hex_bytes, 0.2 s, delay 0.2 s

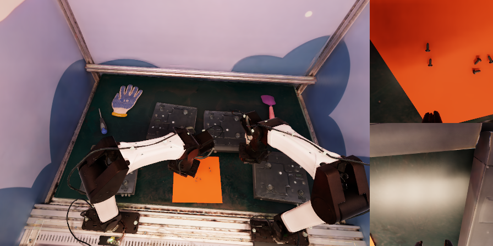R 267 770 323, 0 100 -1, 99 0 -11, 18. L 8 777 275, -1 100 -2, 92 0 -38, 4. Camera 851, 1 84 55, 100 -2 0

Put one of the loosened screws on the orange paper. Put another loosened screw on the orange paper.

8679617F47FF806893CC780E8078E98067FA887FFF
